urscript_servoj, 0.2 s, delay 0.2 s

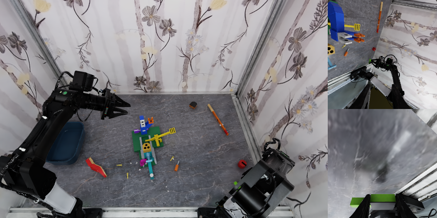R joints -52 81 45 -65 -2 6, 106 -432 57, -10 18 -98, -86 -52 -1, 35. L joints -12 93 99 -59 56 -58, 338 92 341, 14 -87 -47, 34 -40 85, 29. Camera -128 -65 903, 64 0 -77, 0 -100 0
servoj([-0.9003, 1.4192, 0.7798, -1.1313, -0.0372, 0.1078]) # right
rq_move(156) # right
servoj([-0.2132, 1.6265, 1.7250, -1.0248, 0.9819, -1.0163]) # left
rq_move(174) # left

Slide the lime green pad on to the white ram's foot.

servoj([-0.7513, 1.3612, 0.8987, -1.1591, -0.0674, 0.1369]) # right
rq_move(255) # right
servoj([-0.2230, 1.6234, 1.7251, -0.9817, 0.9724, -1.0329]) # left
rq_move(175) # left
